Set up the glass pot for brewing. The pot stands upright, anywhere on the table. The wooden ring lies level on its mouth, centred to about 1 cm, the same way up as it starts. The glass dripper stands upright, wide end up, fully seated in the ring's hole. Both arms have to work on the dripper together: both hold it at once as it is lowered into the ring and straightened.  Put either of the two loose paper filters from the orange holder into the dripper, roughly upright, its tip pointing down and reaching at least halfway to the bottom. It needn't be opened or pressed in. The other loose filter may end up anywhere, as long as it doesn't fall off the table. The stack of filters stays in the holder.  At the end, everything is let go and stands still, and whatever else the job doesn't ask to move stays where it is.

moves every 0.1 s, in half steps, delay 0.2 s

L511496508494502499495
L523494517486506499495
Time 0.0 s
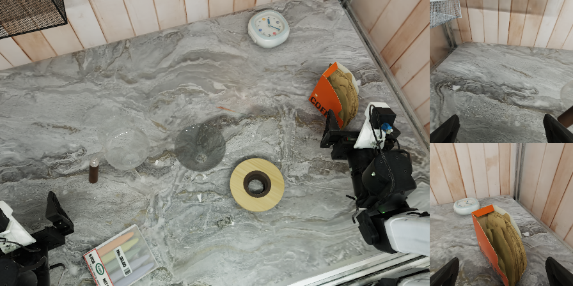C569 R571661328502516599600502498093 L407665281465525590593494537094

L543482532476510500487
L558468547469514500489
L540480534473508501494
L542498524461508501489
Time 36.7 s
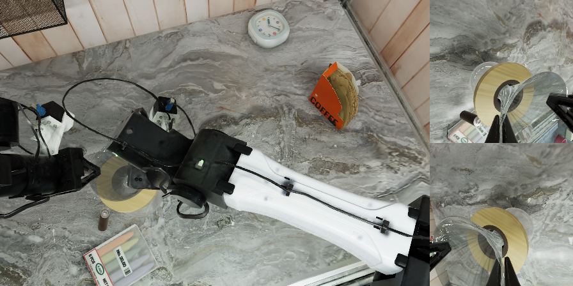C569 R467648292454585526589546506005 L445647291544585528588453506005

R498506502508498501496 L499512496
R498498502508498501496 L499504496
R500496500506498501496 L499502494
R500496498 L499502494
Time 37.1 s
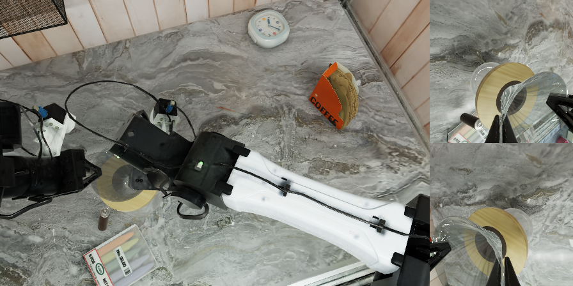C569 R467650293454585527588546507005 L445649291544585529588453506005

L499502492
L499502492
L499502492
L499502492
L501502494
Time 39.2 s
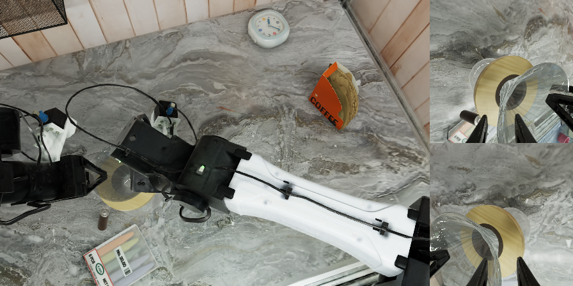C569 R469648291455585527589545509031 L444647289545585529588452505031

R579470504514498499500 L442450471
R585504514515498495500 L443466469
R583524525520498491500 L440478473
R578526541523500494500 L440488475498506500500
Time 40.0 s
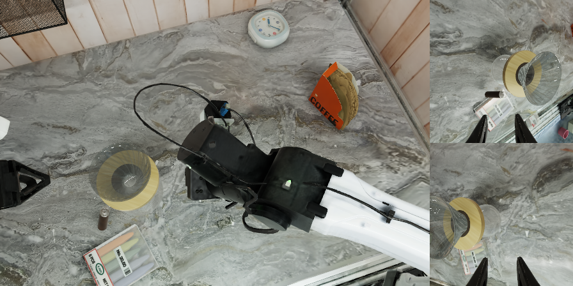C569 R494645291456582536590541518031 L424636282542585533588454506031

R574524540527498499492 L472508497498506498500
R557516535523500498500 L474508499
R552510538524498500500 L486508501
R554512538526496501500 L496508501
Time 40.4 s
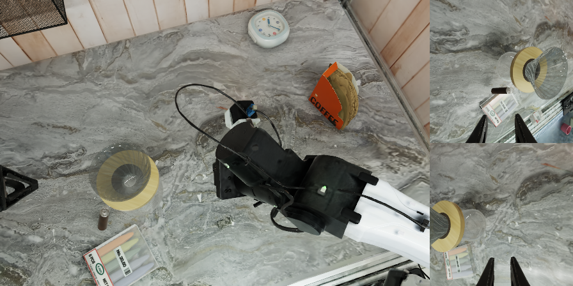C569 R504648295456579543590538523018 L420636281543585532588454505031

R572524538527496497500 L499508504
R555516535521498498500 L497508506
R549510533522496500500 L497508506
R553514532522494500500 L497506506
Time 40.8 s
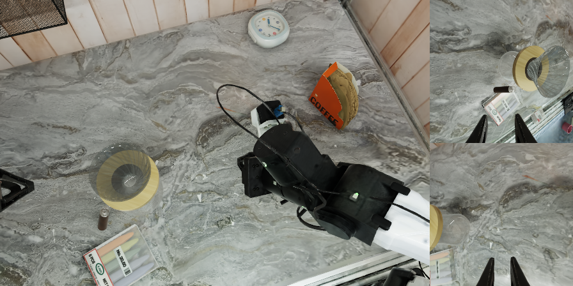C569 R515650299457575550590534527018 L420636281543585531588453504031

R569526531523492498500 L498504502
R550516528518494499500
R544512526520492500500
R547514529522490500500
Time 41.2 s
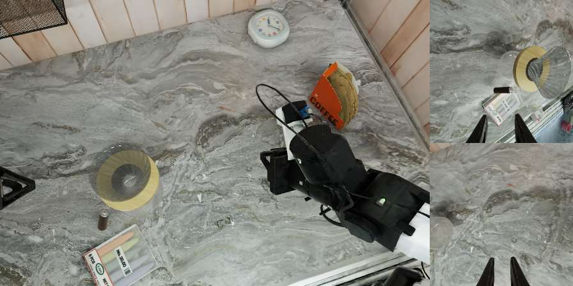C569 R527654303458571557591529530018 L420637281544584530588453504031

R566522528524490500500
R550516526520492500500
R542510524522488502500
R544510526524486500500
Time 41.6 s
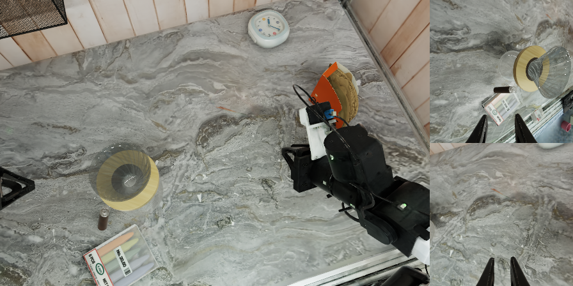C569 R538657306459566563591525533018 L420637281544584530588452504031

R564520528524488500500
R545514523520490500500
R539510521522486500500
R543508522524484500500
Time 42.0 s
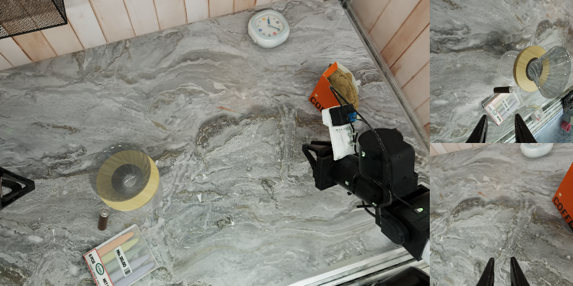C569 R549661309460562568591520536018 L420637281544584530588452504031

R564516526526486501500
R543510520522488500500
R535508519524484500500
R539510521524482500500
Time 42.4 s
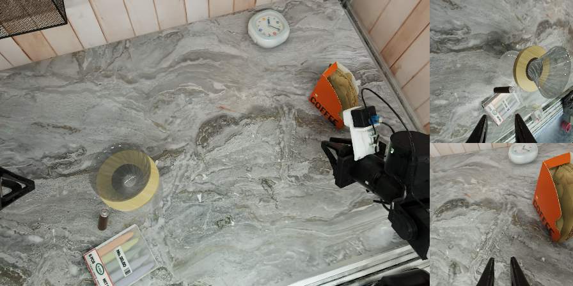C569 R560663313460556573591516538018 L420637281544584530588452504031

R563520524525484498500
R543516518520486500500
R536510515524482500500
R541510518527480499500
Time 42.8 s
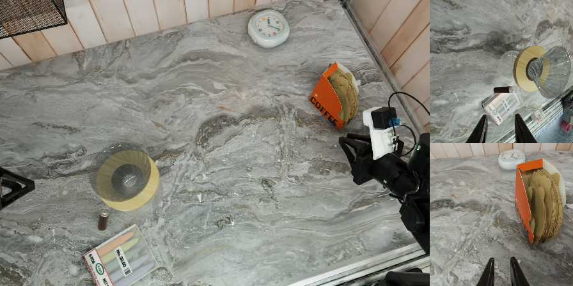C569 R570666316459551576591511541018 L420637281544584530588452504031

R560518519527484499500
R542514514522486500500
R525508517524480500500
R519506520522478500500
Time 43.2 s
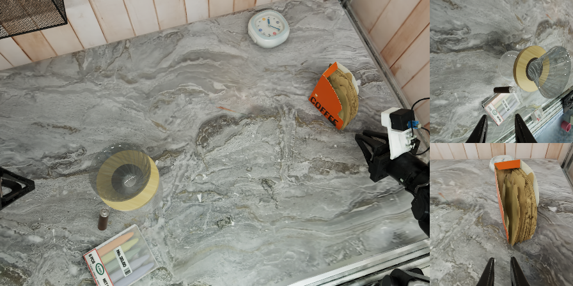C569 R580670319458544579590506544018 L420637281544584530588452504031

R520512522518480501500
R522502526520484500500
R514492523518484499500
R499494518514486501500
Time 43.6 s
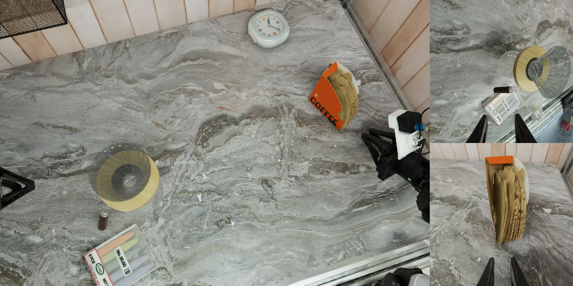C569 R583673323453539579586503550018 L420637281544584530588452504031

R491496515508486503500
R486502512503488505500
R484506511501488506500
R480508510499488506500
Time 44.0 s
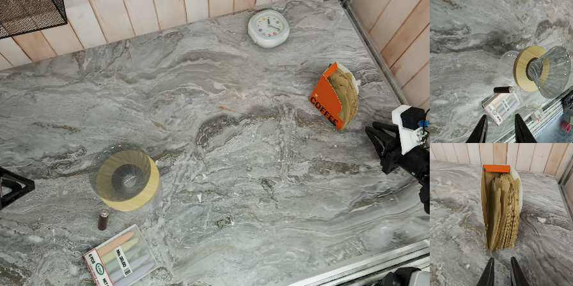C569 R585671326450536579584498554018 L420637281544584530588452504031

R478510510499488508500
R484508507499490506500
R489508502497492506500
R492506499497494506500
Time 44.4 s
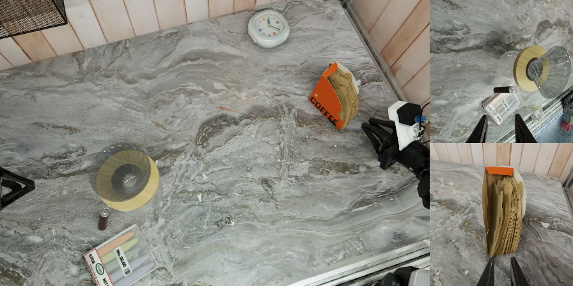C569 R583672328448536577582498557018 L420637281544584530588452504031

R491508496497494508500
R491510496497494508500
R491510494497494508500
R492508497497496506500
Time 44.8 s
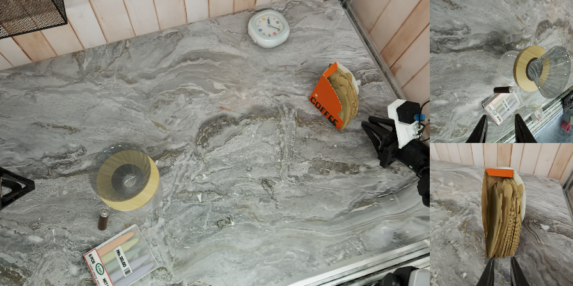C569 R583672328447535577582498557018 L420637281544584530588452504031

R496504499
R498500500
hold
hold
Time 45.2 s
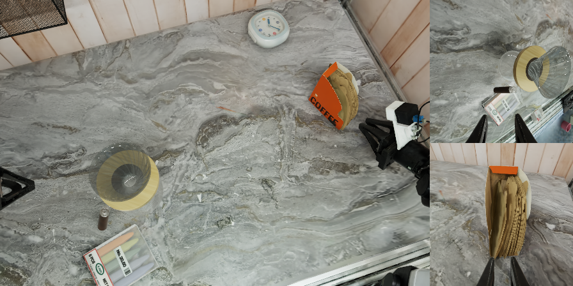C569 R582673327445535576581500559018 L420637281544584530588452504031

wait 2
R492504511498496502500
R484510521498492502500
R474514532496490501500
R472516529496490501500
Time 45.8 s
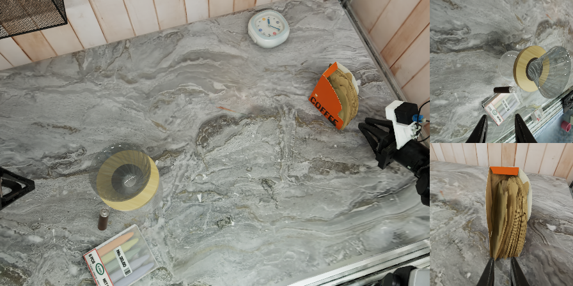C569 R581673329443535575580500561018 L420637281544584530588452504031

R480510521498492502500
R487510518498494502500
R489508516
R487508516498496500500
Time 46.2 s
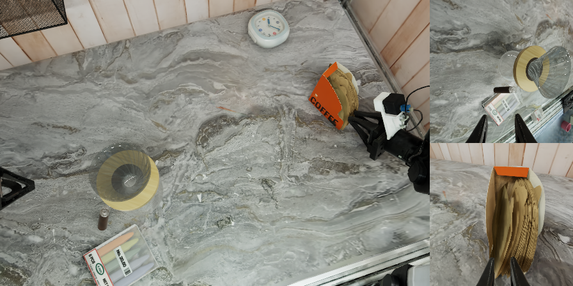C569 R577675333439535571576502565018 L420637281544584530588452504031

R488506512
R490506510498496500500
R492510511
R492510513498496500500
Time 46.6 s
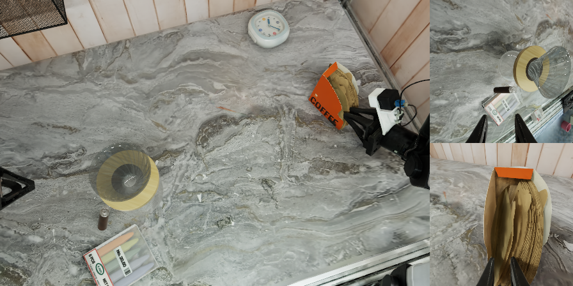C569 R574675336437535569574502567018 L420637281544584530588452504031

R490510508
R495508505
R498506500
R498506500
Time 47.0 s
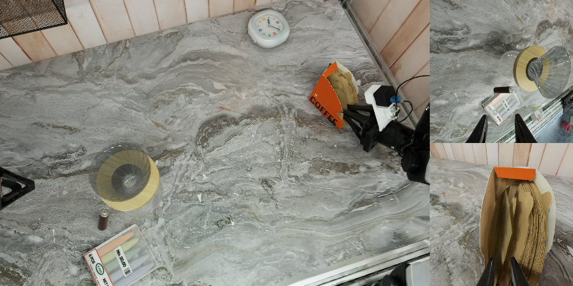C569 R573676338435535568573502569018 L420637281544584530588452504031

R498506498
R498506498
R498504498
R498504500
R500504500
R500504498
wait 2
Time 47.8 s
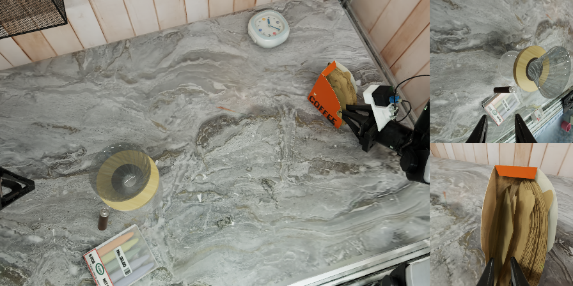C569 R573677338435535567573502569018 L420637281544584530588452504031

hold
R502502500498500500495
R502502500498500500495
R502502500498500500494
R502500500498500500495
R502500500500500500495
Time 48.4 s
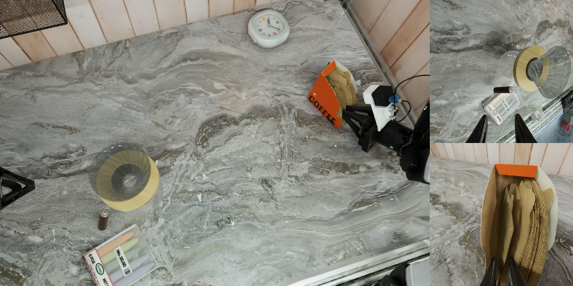C569 R573677338435536567573503569011 L420637281544584530588452504031

R502500500500500500495
R502500500500502500495
hold
hold
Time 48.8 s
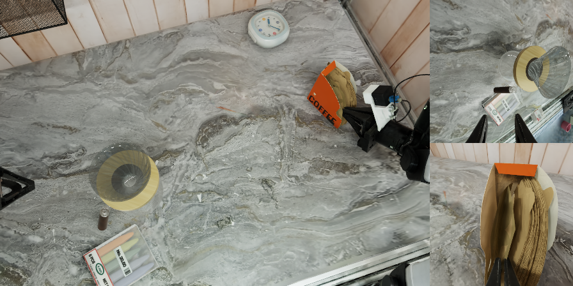C569 R573677338435536567573503569005 L420637281544584530588452504031

R502500500500500500507
R512498488
R522496478
R529484465
R535474456
R529448453
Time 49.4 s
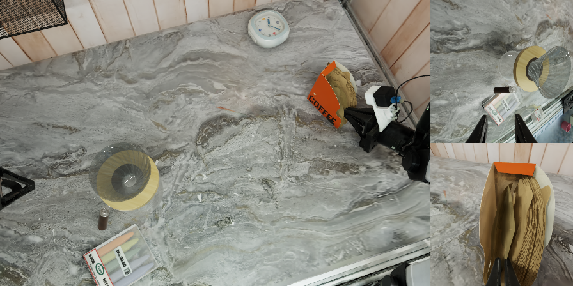C569 R576677336436536567573503568005 L420637281544584530588452504031

R521430453
R515420454502494502500
R514416458499492504500
R506412456497492504500
